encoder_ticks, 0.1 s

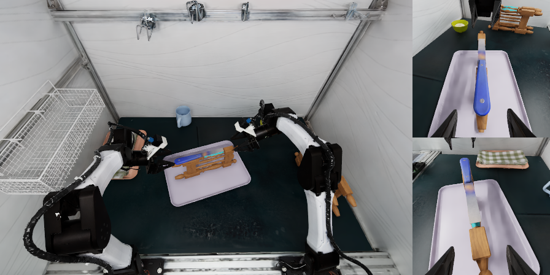R joints 10 131 119 -71 -61 -82, 431 -76 167, -10 87 -48, 99 11 -1, 59. L joints 6 93 65 -41 63 66, 350 196 184, 27 -87 -41, -95 -30 1, 58. Camera -58 59 795, 64 -1 -77, -2 -100 0
2159,3543,3404,1240,1350,1116,59,2120,3110,2792,1584,2768,2800,58

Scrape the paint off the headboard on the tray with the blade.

2163,3564,3422,1223,1350,1094,58,2106,3109,2775,1627,2760,2769,58
